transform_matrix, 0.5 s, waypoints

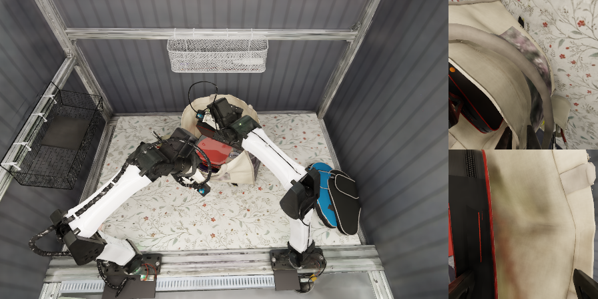R 447 -54 290, 78 -1 -62, 58 -35 74, 94. L 258 65 277, 45 -31 -84, -44 74 -51, 12. Camera -161 -16 970, 57 -3 -82, -3 -100 1
right matrix: 0.227 0.580 0.783 0.447 0.936 -0.351 -0.012 -0.054 0.267 0.736 -0.623 0.290; gripper: 0.094
left matrix: -0.774 -0.442 0.454 0.258 -0.601 0.738 -0.307 0.065 -0.200 -0.511 -0.836 0.277; gripper: 0.012

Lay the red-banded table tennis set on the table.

right matrix: 0.195 0.659 0.726 0.440 0.946 -0.321 0.037 -0.046 0.257 0.680 -0.686 0.274; gripper: 0.093
left matrix: -0.775 -0.441 0.452 0.257 -0.599 0.740 -0.306 0.066 -0.200 -0.508 -0.838 0.277; gripper: 0.000
